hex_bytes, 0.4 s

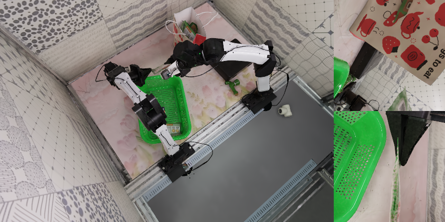R 16 761 460, -63 74 23, -47 -60 65, 40. L -86 843 491, 72 36 59, -10 -80 60, 0. Camera 1033, 1 95 31, 100 -1 0

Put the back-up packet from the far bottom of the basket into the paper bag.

7F97FE7FE8008008008DC800800800800800800FFF
